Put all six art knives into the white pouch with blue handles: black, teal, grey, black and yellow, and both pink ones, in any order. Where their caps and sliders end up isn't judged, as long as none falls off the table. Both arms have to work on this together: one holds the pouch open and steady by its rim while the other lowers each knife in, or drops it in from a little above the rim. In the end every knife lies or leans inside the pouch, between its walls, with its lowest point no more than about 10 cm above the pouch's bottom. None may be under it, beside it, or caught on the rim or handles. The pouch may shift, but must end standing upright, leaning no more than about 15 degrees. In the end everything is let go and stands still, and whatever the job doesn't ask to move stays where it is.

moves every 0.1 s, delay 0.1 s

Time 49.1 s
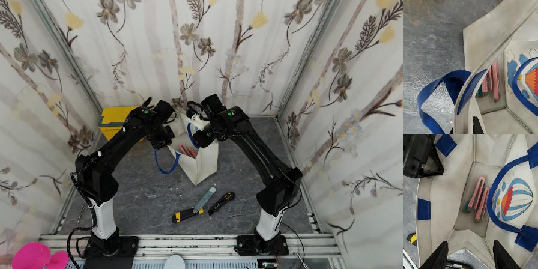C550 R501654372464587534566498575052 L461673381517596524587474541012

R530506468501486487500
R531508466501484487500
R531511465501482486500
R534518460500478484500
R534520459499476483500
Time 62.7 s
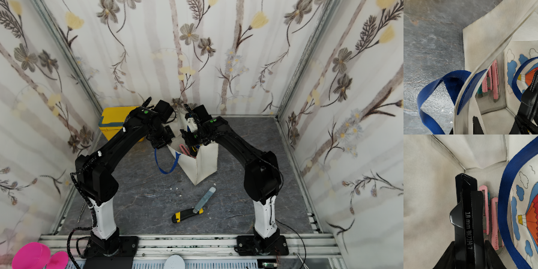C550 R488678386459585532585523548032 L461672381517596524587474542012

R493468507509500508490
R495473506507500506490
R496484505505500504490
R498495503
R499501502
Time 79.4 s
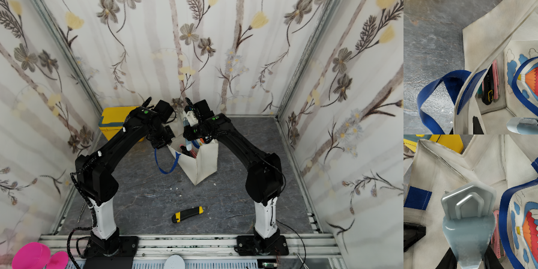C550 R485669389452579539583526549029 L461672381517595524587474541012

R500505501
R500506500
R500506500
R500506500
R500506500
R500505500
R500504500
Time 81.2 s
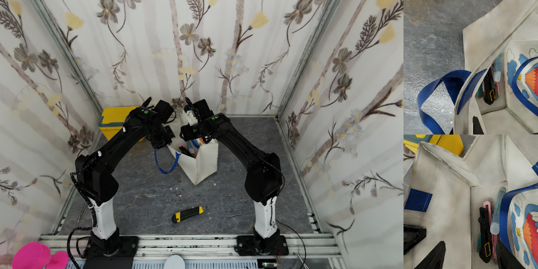C550 R485669390452579539583526550059 L461672381517595524587474541012

R508480500503499498500
R513457494508497497500
R518438489512494496500
R523439469513490493500
R525440449514487491500
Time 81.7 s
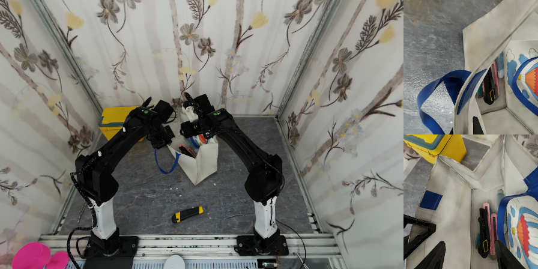C550 R486660389452578541581521554059 L461672381517595524587474541012

R523455440512485490500
R516473440510484490500
R513494446508484488500
R511506466504489490500
R509510468504489490500
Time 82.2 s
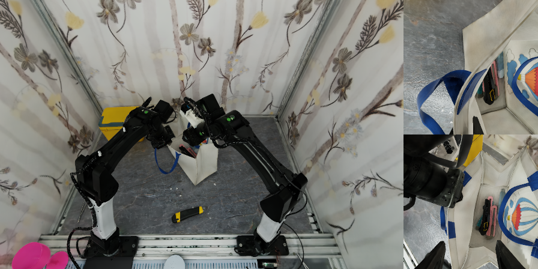C550 R490645369451577541570507571059 L461672381517595524587474541012

R509508466506488491500
R508507461506486491500
R507506459507484491500
R507508461508483491500
R508512466506485491500
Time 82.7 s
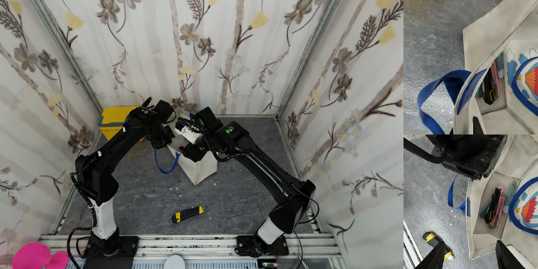C550 R491651356454581535557497582059 L461672381517595524587474541012

R507517467505484490500
R507519468505484489500
R507517472505486490500
R507519472505485490500
R507521472505484490500
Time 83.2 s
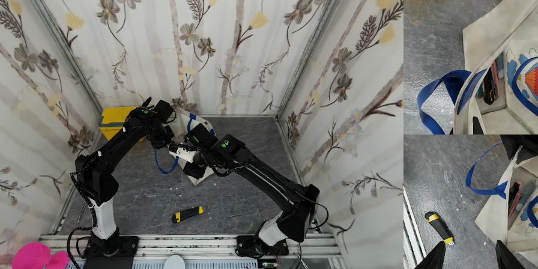C550 R490659343458586527537489592059 L461672381517595524587474541012

R507519477504486491500
R506521477503485490500
R506524478503484489500
R506524480502486490500
R506529480502485489500
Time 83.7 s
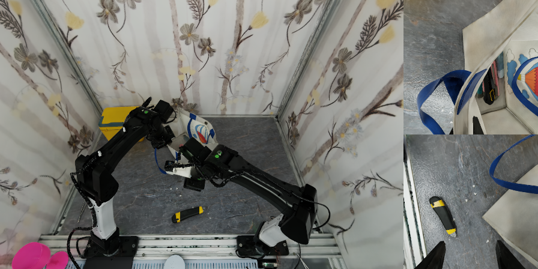C550 R489668334464591521516484597059 L461672381517595524587474541012

R506533481501484487500
R505532484501486488500
R504536485500486487500
R504539486500486487500
R504536488500487488500
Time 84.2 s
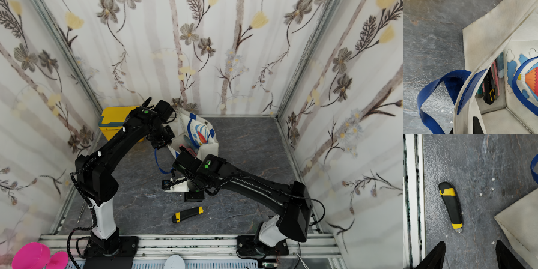C550 R489679326474596514495484599059 L461672381517595524587474541012

R503539489500487488500
R503540491499487487500
R503541491499487487500
R503539493499489488500
R505533495499491490500
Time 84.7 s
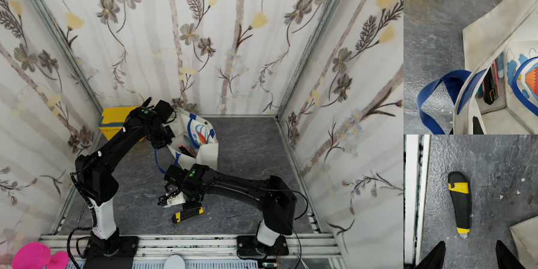C550 R488694322488599508477489597059 L461672381517595524587474541012

R505526498499493492500
R506522499500494493500
R506519498500495494500
R507516497500496494500
R507514497499497495500
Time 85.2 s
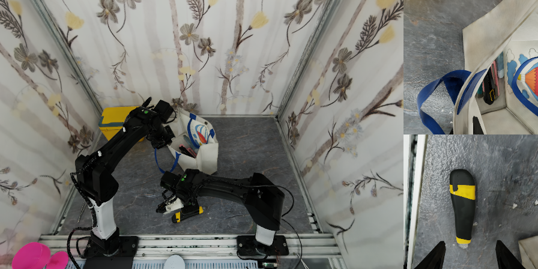C550 R487703321495600506470492595059 L461672381517595524587474541012

R508514498499497495500
R509514498499497495500
R509514497499497494500
R509512497499497494500
R509509497499498495500
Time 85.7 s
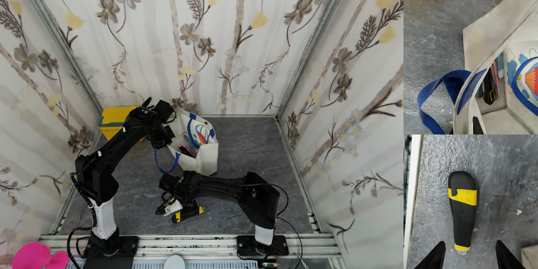C550 R486707321497600506467494594059 L461672381517595524587474541012

R509505498500499496500
R508503498500499497500
R508503498
R508503498
R508503498
R507502499
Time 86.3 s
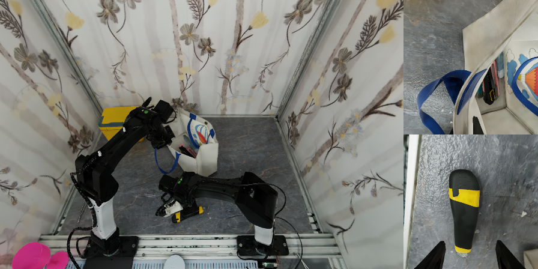C550 R486708321499600506466494594059 L461672381517595524587474541012

R505500499
R503499499
R503499499
R502499499
R502499499
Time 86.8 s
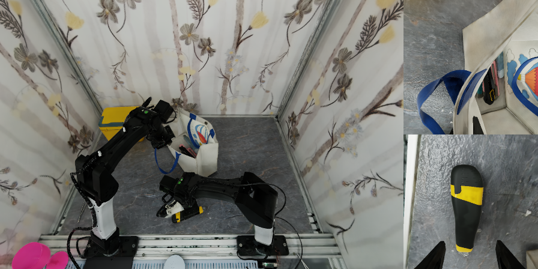C550 R488709321501600506465495594059 L461672381517595524587474541012

hold
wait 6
R495504500500501502500
R492510499501501503500
R491515498501501503500
R489518497501502503500
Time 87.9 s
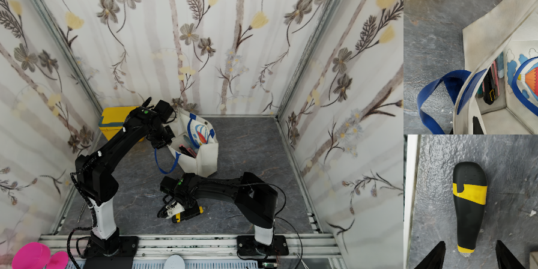C550 R488710320502600505465496594059 L461672381517595524587474541012

R490518499501502502500
R492520501500503502500
R494521502
R496522502
R495520502
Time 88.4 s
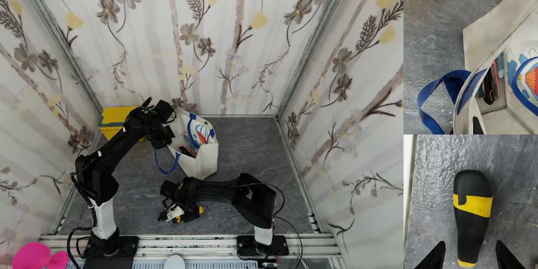C550 R487715319499600506464494593059 L461672381517595524587474541012

R495518502
R496517501499502499500
R498516501
R498514500499502499460
R498511500499502499460
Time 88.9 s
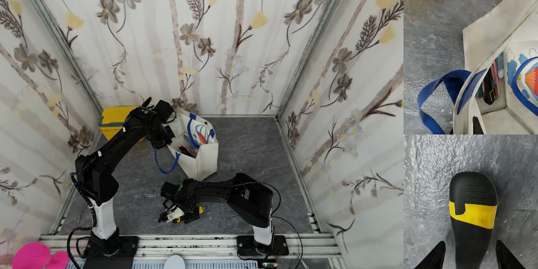C550 R487718319500600506465494593050 L461672381517595524587474541012

R497510501499502500460
R497510500499502500463
R497510500499502500463
R497510500499502500463
R499495500
R499480500
R500457505500508504490
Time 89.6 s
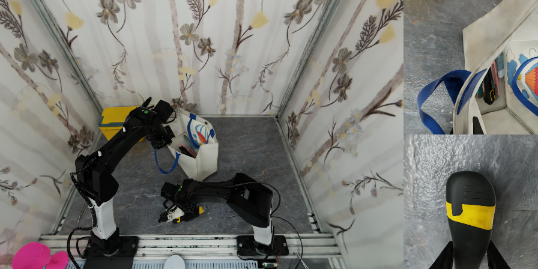C550 R487718319500600506465494594038 L461672381517595524587474541012

R500436510501513510490
R502421515502518515490
R502414519503521518490
R502418521502522518490
R504427519500522517490
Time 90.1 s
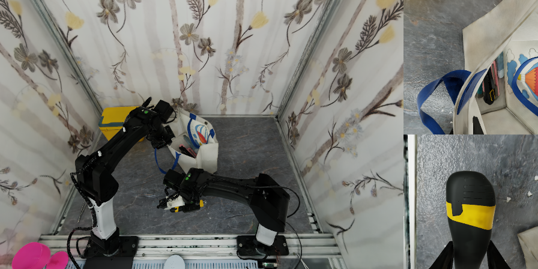C550 R488701323491599509480490597038 L461672381517595524587474541012

R505433520499522516490
R505434521500523516490
R503433523500523517490
R503433525501523518490
R503434527501523519490
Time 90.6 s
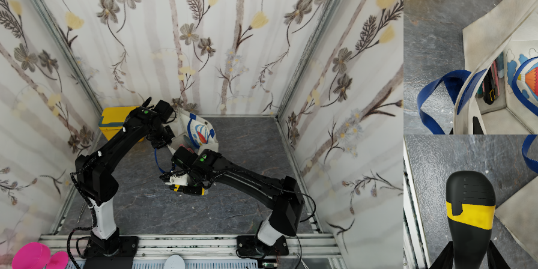C550 R490678333478596515513488598038 L461672381517595524587474541012

R503435529501523519490
R503436531501523519490
R502437534501523519490
R501442538500523518490
R500449541499523517490
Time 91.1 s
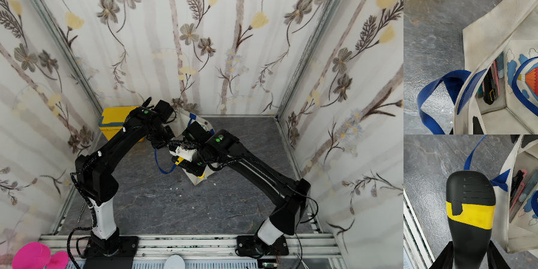C550 R492659346465591525544493589038 L461672381517595524587474541012

R499459542498521515490
R500464540498519514490
R499466535499516513490
R498469536500515513490
R497472539500514513490
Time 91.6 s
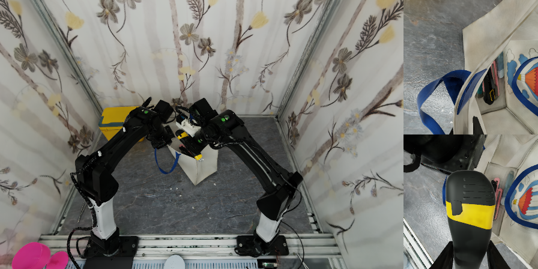C550 R492649363461586532567503575038 L461672381517595524587474541012

R497475543501515513490
R498479530501510510490
R497487528501509510490
R495492530502509511490
R492495539502510512490
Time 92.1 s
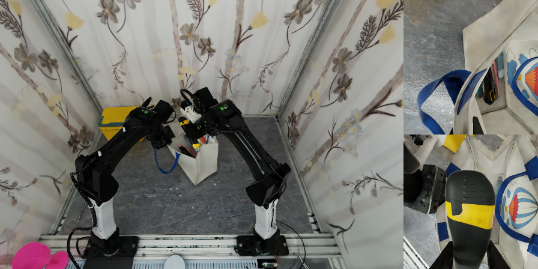C550 R492648375460585535577510563038 L461672381517595524587474541012

R493492536504508510490
R491503532504507509490
R489507524505506510490
R488510522506505511490
R489498520507504511490
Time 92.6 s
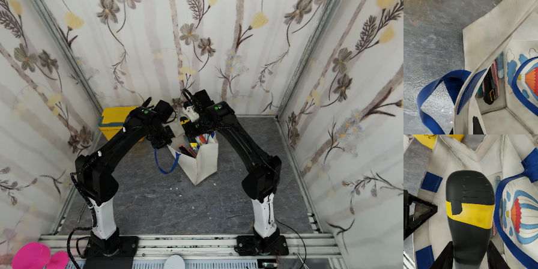C550 R490661384461586532583518553038 L461672381517595524587474541012

R489486517510503512490
R489481515511503512490
R491487511509502511490
R492481508509501510490
R492473509511501511490
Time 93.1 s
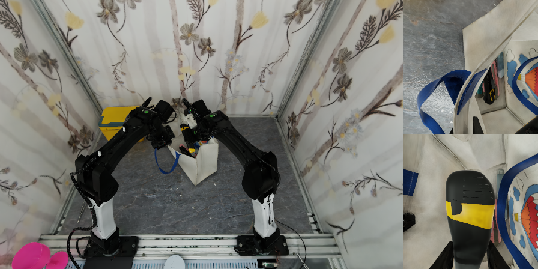C550 R488673386460587531585521549038 L461672381517595524587474541012

R492468509512500510490
R493468508511500510490
R493467507511500510490
R494469506510500509490
R494469506510500509490
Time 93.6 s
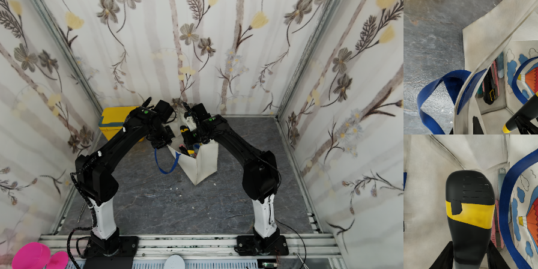C550 R487677386459586531585523548038 L461672381517595524587474541012

R494466507510500509490
R495464507510500509490
R496462507510500508490
R496462506510500508490
R496462506510500508490
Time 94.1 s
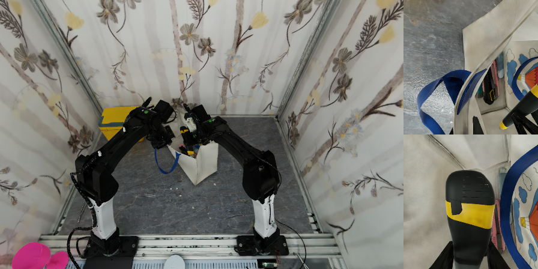C550 R487679387458585532585524547038 L461672381517595524587474541012

R497462506510500508490
R497466505509500507490
R497476503507499505490
R498490502503499502490
R499501502
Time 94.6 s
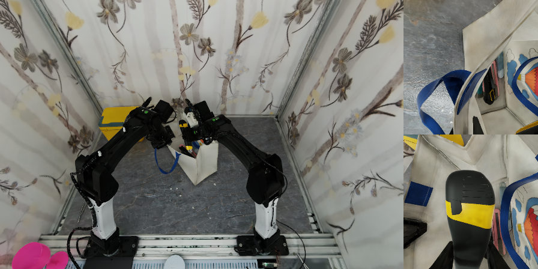C550 R486669388452579539583526550038 L461672381517595524587474541012

R500505501
R499505501
R499505501
R500505501
R500505501
R500505501
R500505500
R500505500
R501504499
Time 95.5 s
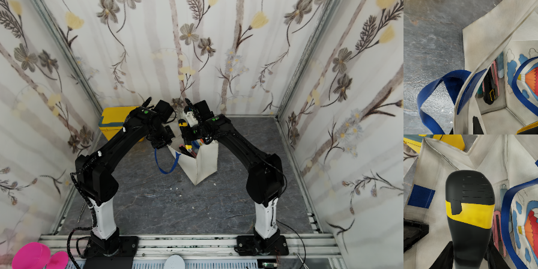C550 R485669388452579539583526550038 L461672381517595524587474541012

R501502499
hold
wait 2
R500500500500500500515
R500500500500500500515
R500500500500500500514
